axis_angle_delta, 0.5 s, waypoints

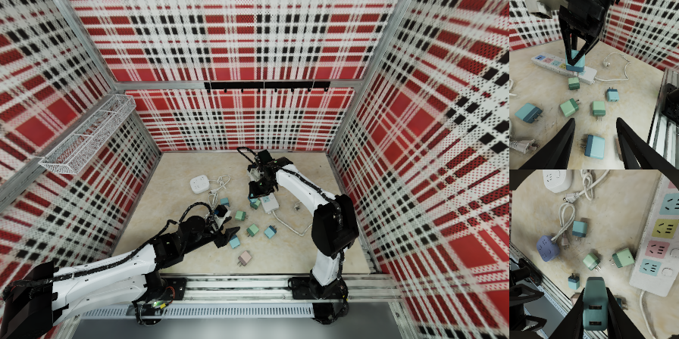R 329 -60 150, 4 45 -89, 44 -81 -39, 26. L 199 21 154, 52 -73 -45, -77 -63 14, 58. Camera -53 -67 796, 64 0 -77, -1 -100 -1

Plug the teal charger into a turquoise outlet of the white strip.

right position: 5.4 -6.5 -3.7; rotation: -0.56 -0.72 -0.40 26.3; gripper: 0.0
left position: -10.8 -1.7 -4.7; rotation: 0.77 0.64 0.06 29.6; gripper: 5.8
